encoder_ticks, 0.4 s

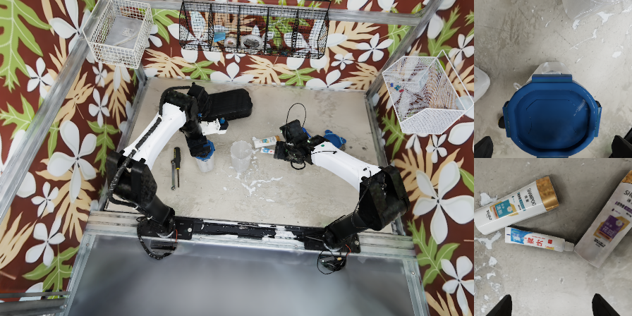R joints 33 88 57 -33 7 37, 308 -122 89, 42 14 -90, -5 -98 -17, 65. L joints -18 89 84 -79 6 48, 271 195 176, 6 -13 -99, -92 -39 0, 93. Camera -178 43 944, 47 2 -88, 7 -100 2
2426,3044,2699,1670,2130,2472,65,1838,3065,3002,1153,2120,2595,93

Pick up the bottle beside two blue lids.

2300,3288,3021,1379,2163,2716,63,1838,3065,3002,1153,2120,2595,94
